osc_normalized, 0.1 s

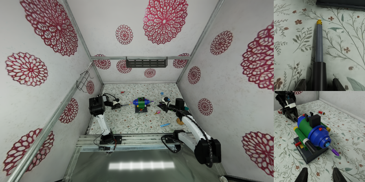R 268 -168 191, 53 77 -36, 82 -57 0, 35. L 360 270 16, 14 -78 -61, -98 -17 0, 38. Camera -137 65 878, 65 -1 -76, -2 -100 0

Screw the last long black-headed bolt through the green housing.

[0.000, 0.000, 0.000, 0.000, 0.000, 0.000, 0.24, 0.000, 0.000, 0.000, 0.000, 0.000, 0.000, 0.27]
